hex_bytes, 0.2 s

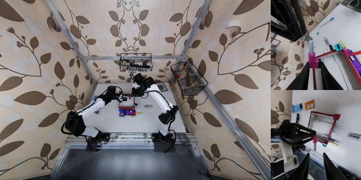R -28 595 425, -47 87 14, 87 43 23, 34. L -83 655 454, 86 44 25, -14 68 -72, 27. Camera 896, -2 77 64, 100 2 0

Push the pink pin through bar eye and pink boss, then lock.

8087FD7FF7F9814800A397FC806800800800800FFF
